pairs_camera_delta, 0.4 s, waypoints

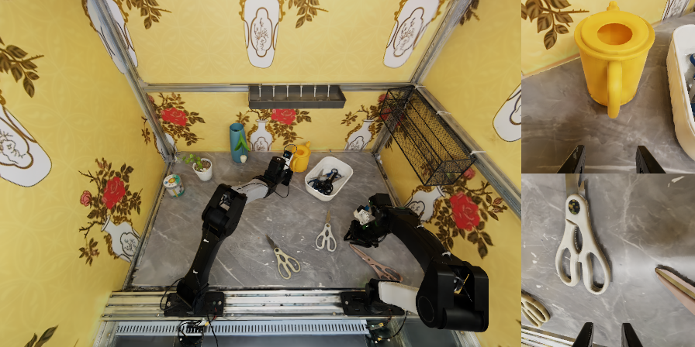R 338 254 825, -34 52 78, 90 43 11, 20. L 127 -13 1034, 47 -25 84, 84 42 -35, 38. Camera 888, -1 -63 -77

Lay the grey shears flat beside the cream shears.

R: grip=-1 | L: position x=+39 y=-23 z=+55 rotation rx=+0.0 ry=+0.0 rz=+0.1 grip=-1
